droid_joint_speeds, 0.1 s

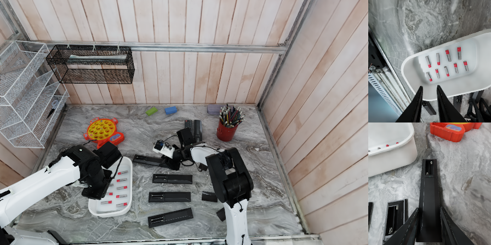R joints 25 121 74 -14 -38 -43, 380 -16 30, 9 73 -68, 98 -17 -6, 40. L joints -34 82 64 -74 -4 -115, 197 187 117, 1 7 -100, 99 -16 0, 27. Camera -86 -97 879, 64 -1 -77, 2 -100 3

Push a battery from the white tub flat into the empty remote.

[0.21, 0.08, -0.10, 0.42, 0.31, 0.40, 0.70, 0.00, 0.00, 0.00, 0.00, 0.00, 0.00, 0.72]
